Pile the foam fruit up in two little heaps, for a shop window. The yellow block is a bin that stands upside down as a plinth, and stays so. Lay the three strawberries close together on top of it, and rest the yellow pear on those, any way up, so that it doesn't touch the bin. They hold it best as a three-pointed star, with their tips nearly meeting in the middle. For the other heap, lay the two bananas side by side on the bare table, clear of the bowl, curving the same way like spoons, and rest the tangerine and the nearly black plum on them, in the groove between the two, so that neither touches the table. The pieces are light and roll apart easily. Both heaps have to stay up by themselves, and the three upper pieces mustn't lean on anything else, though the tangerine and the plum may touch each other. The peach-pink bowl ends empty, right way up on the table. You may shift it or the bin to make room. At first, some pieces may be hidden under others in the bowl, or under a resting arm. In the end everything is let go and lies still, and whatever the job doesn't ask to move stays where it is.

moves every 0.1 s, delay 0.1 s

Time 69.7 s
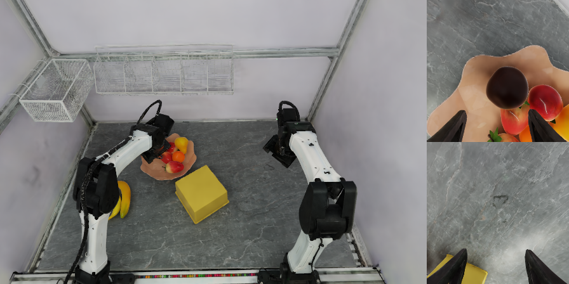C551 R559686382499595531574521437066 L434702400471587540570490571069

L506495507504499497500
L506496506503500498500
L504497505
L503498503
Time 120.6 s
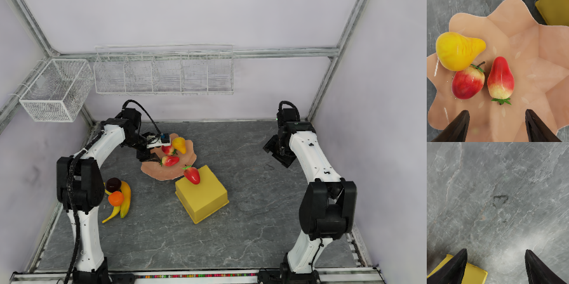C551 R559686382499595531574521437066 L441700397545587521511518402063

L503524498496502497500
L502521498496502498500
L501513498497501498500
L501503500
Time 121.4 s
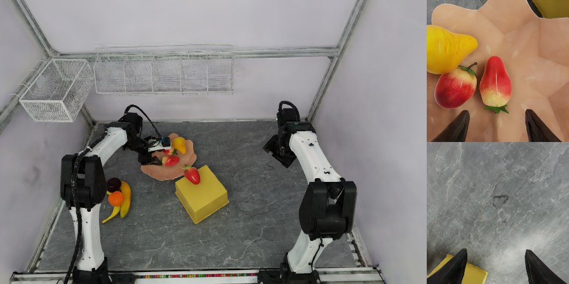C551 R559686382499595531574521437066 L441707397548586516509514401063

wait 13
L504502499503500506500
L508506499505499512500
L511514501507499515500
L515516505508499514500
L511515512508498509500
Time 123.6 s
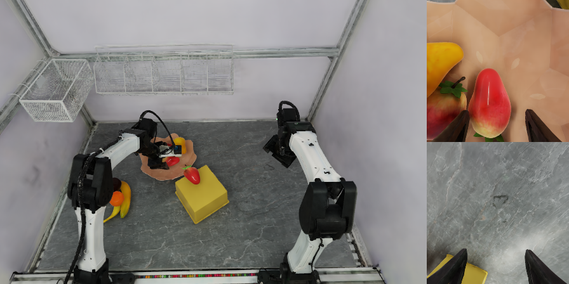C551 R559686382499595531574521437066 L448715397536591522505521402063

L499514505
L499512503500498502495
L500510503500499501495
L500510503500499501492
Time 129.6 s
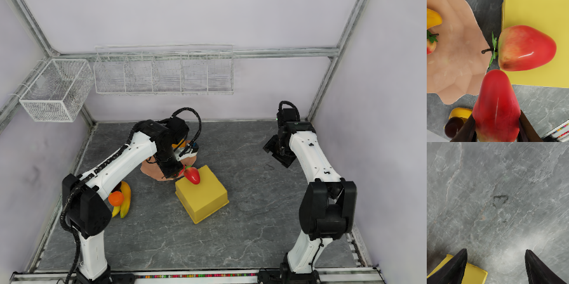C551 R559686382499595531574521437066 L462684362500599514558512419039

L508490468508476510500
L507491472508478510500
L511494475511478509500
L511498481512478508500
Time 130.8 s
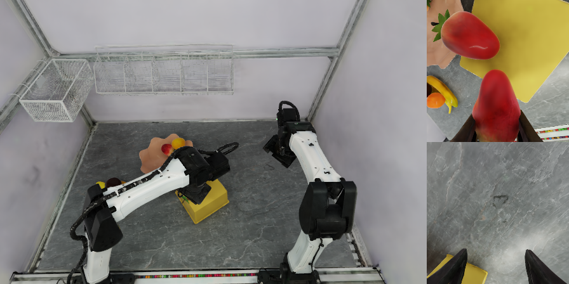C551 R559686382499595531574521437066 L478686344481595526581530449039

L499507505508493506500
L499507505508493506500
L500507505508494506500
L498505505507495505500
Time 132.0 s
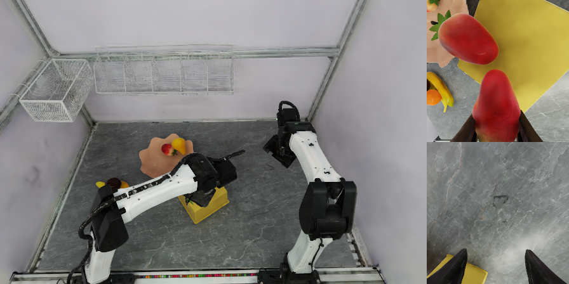C551 R559686382499595531574521437066 L480690345475591532583537459039

L498499500
L498498499
L499499499
hold
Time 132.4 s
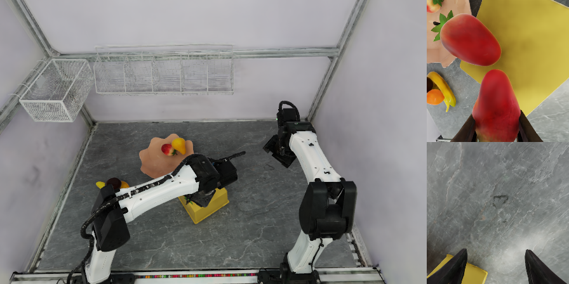C551 R559686382499595531574521437066 L479690345473591533583539459039

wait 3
L499504500500502500500
L498508500499505500500
L497511500499506500500
L499508502500507499500
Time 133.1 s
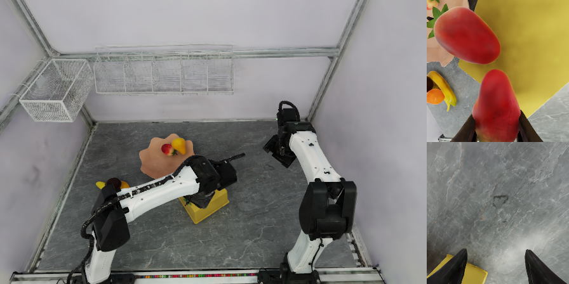C551 R559686382499595531574521437066 L478692344471590532581541458039

L501502504501506497500
L503499504502505496500
L503498504503503495500
L503498503502502495500
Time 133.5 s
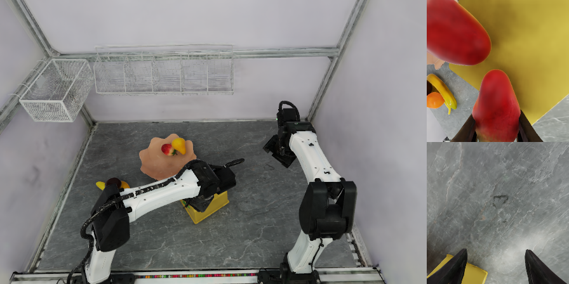C551 R559686382499595531574521437066 L477696344471590532578542453039

L502498503502502496500
L503498503502502496500
L503498502502502496500
L503498503501501497500
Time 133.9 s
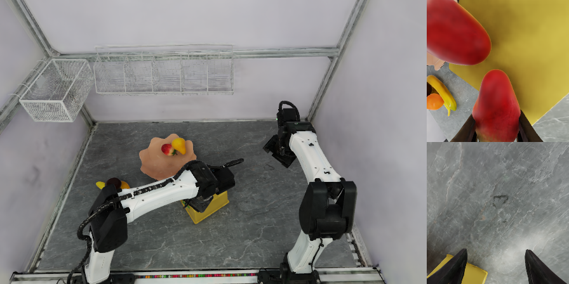C551 R559686382499595531574521437066 L477696344472590532578541453039

L503498503501501497500
L502498503501501497500
L503498502501501497500
L503498502501501497500
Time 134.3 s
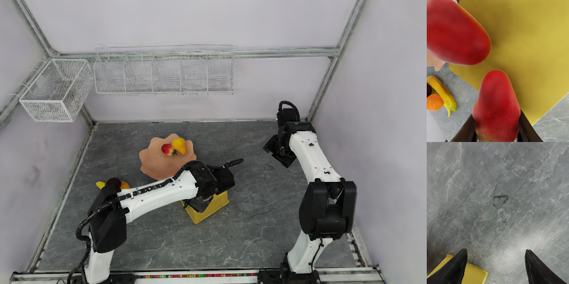C551 R559686382499595531574521437066 L477696344473590533578541452039

L503498502
L502498501
L501498501
hold
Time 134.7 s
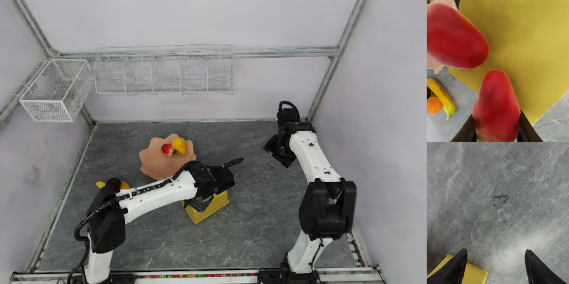C551 R559686382499595531574521437066 L478696344475590534578540452039

L499498499
L498499499
L498499499
L498499498
L498499498
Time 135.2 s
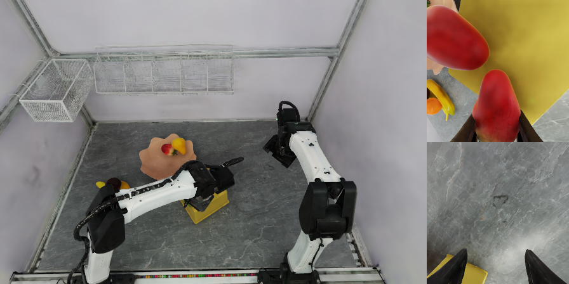C551 R559686382499595531574521437066 L479696345475591534578539452039

L498499499
L498500499
L499500499
L499500499500500500529
L499500499500500500529
L500500500500500500518
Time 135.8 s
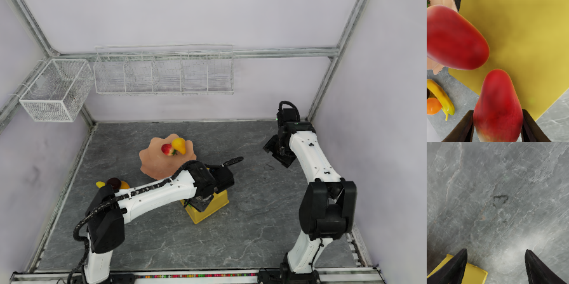C551 R559686382499595531574521437066 L478696344476591534579539452066

L500499500
hold
hold
L504488496
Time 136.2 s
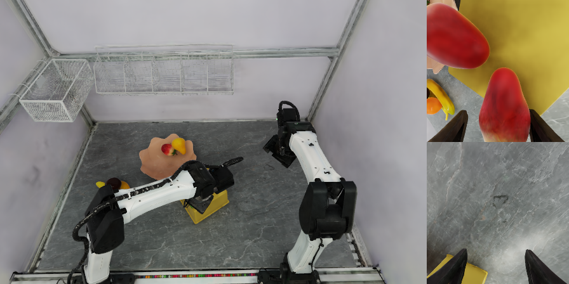C551 R559686382499595531574521437066 L478696344476591534579539452067

L506477492
L506461493499502500500
L503453495498504500500
L492461506496509501500
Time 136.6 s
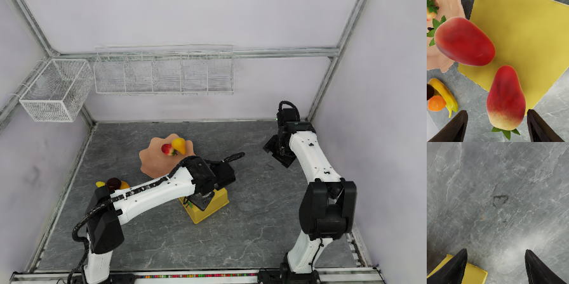C551 R559686382499595531574521437066 L480688344478591535579537452067

L481475517494514503500
L476487522493516504500
L475490530495519502500
L479492532497522499500
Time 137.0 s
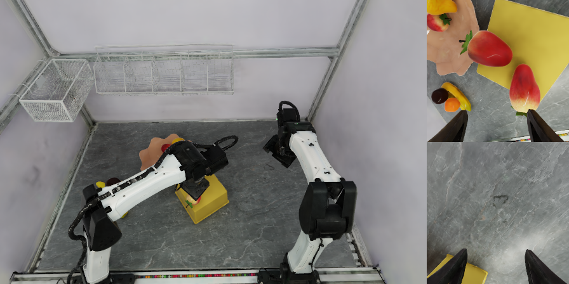C551 R559686382499595531574521437066 L475679350481592533574536443067

L485494530499523498500
L487500534500524498500
L489505537502525498500
L492508535502523498500
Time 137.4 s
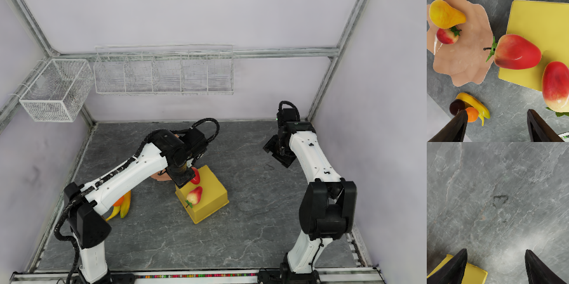C551 R559686382499595531574521437066 L466677359487594533563533430067

L492509537504524498505
L493508540506525497505
L495507537507523497500
L494508539509523498500
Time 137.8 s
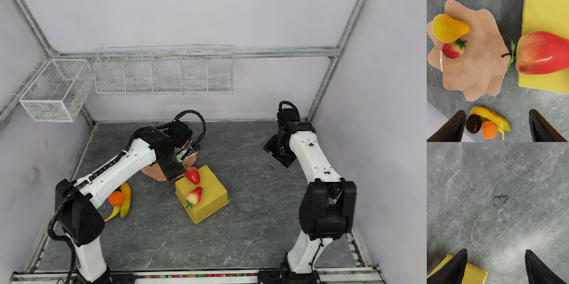C551 R559686382499595531574521437066 L459682369493594534549533419071

L495509541510524498500
L498508536510522498500
L497510539511522499500
L496511541513523500500
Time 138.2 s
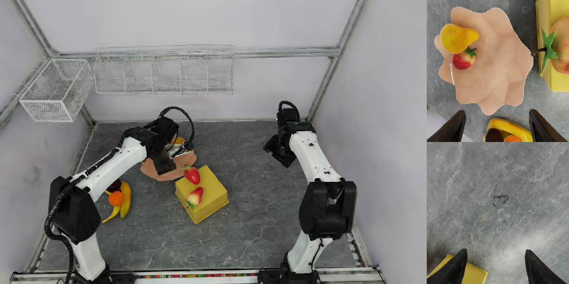C551 R559686382499595531574521437066 L452687379500592539532538413071

L498510536512521500500
L497512538513521501500
L497514541515522502500
L500513535513519501500
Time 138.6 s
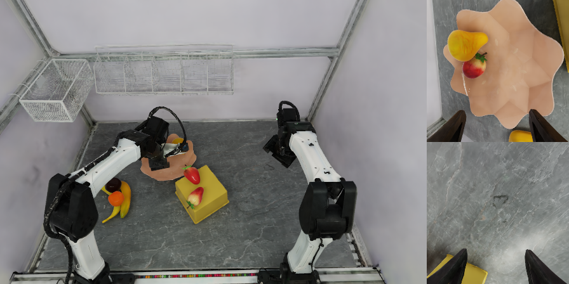C551 R559686382499595531574521437066 L448691387504589545517544412071

L499517535513519503500
L502518535513518503500
L502522533512517503500
L503521527509513502500
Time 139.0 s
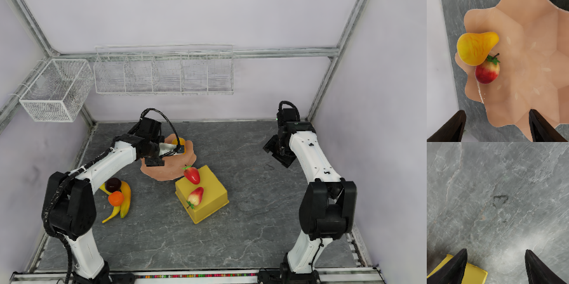C551 R559686382499595531574521437066 L444694394509584554502554416071

L504520524508512502500
L506517522507510502500
L506517521507510502500
L505519518506508502500
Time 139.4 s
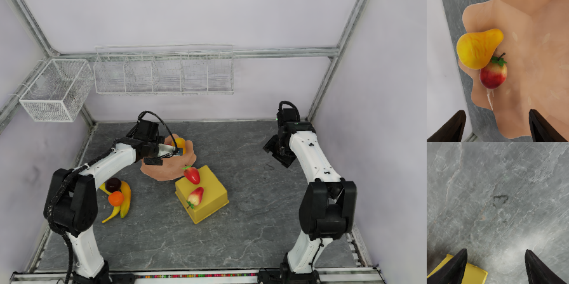C551 R559686382499595531574521437066 L443698399511581558492559420071

L504519516505507501500
L505518515504506501500
L505517515504506501500
L504517515504506501500
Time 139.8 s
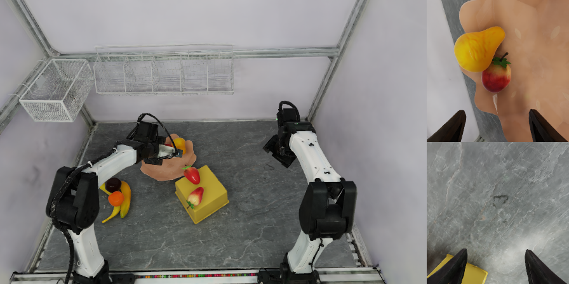C551 R559686382499595531574521437066 L443700402511578561486562423071

L504517512503505500500
L504516510502504499500
L505514508501503499500
L506513507501503499500
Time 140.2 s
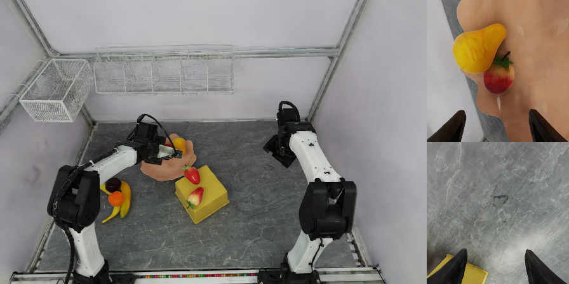C551 R559686382499595531574521437066 L442701404512577563483564425071

L506513506
L506513506
L505512504
L503507502
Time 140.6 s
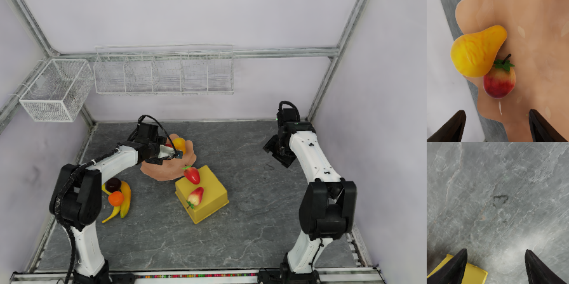C551 R559686382499595531574521437066 L443703405513577563482564425071

L502501502
L501498502
hold
hold
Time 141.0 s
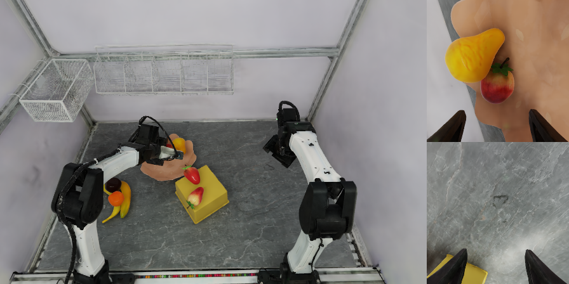C551 R559686382499595531574521437066 L444704405514577563481564426071

hold
L501508508500505498500
L501516516500511496500
L504524523500510496500
L508523526501507497500
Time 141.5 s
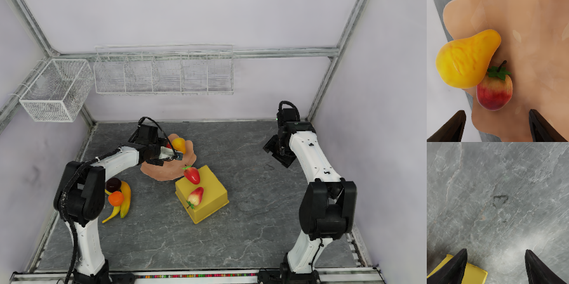C551 R559686382499595531574521437066 L443709407519577561479563425071

L512512522503505498500
L512503519504503498500
L510497512503502499500
L508498507
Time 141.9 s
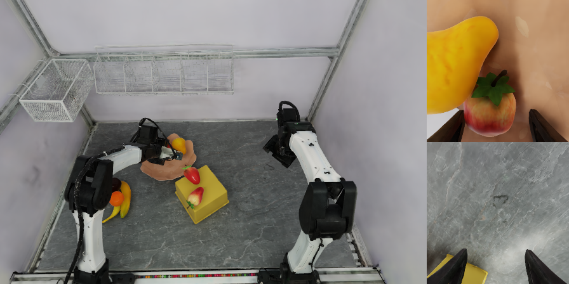C551 R559686382499595531574521437066 L444715413522577560478564426071

L506499503501501499495
L506499501501501499495
L506499501501501500492
L505499501500501500492
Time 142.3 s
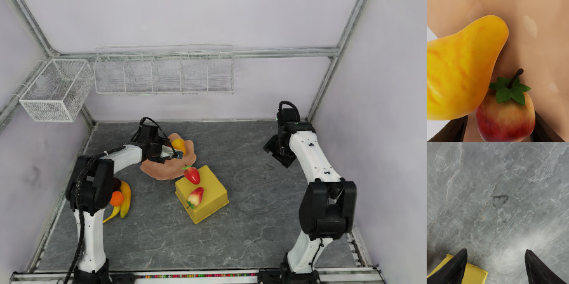C551 R559686382499595531574521437066 L444715414522576561478565427066

L505500500500501500492
L503499501500501500492
L501497501500500500492
L501496502501500500492
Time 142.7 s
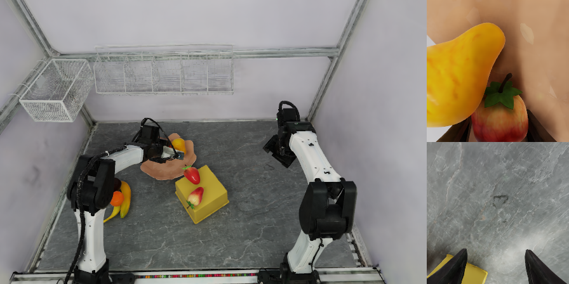C551 R559686382499595531574521437066 L445716414523576561477565427055

L500498501500500500492
L500500500500500500492
L500500500500500500492
L500500499500500500492
